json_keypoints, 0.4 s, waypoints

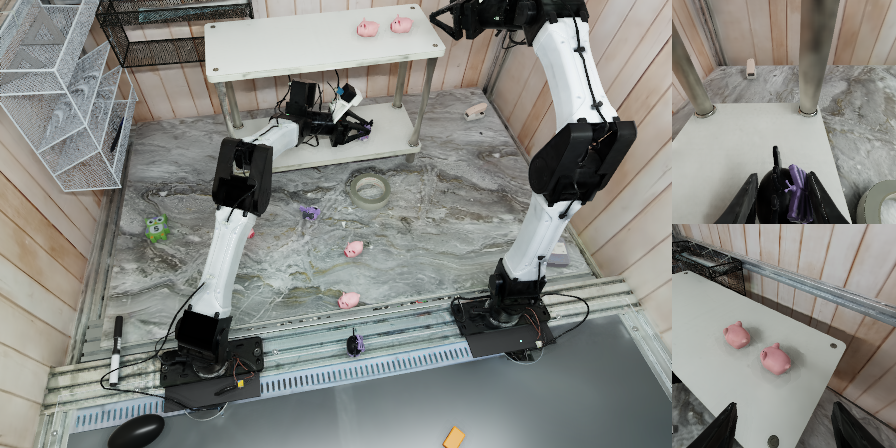R 480 -248 419, 76 56 -33, 60 -80 5, 66. L 510 -105 113, 2 -96 -26, -100 -2 -1, 33. Camera -285 108 831, 57 -10 -81, -17 -99 0
{"right": {"points": [388.5, -314.8, 457.7, 454.1, -213.5, 416.4, 506.1, -282.1, 420.8]}, "left": {"points": [507.5, 10.3, 144.1, 483.6, -106.0, 112.4, 536.9, -104.8, 112.7]}}

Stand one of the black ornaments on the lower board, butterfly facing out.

{"right": {"points": [388.5, -314.9, 457.6, 453.7, -213.1, 416.5, 506.5, -282.5, 421.0]}, "left": {"points": [506.2, 10.0, 143.1, 491.9, -106.3, 112.0, 526.5, -105.5, 112.2]}}
